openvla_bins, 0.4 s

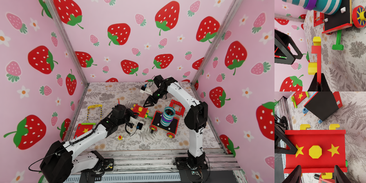R 62 93 806, -68 62 40, 28 -28 92, 54. L -1 158 774, 69 -8 72, -25 91 34, 5. Camera 863, 1 -67 -74

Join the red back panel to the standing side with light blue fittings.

128 129 128 128 128 128 145 128 128 128 128 128 128 0
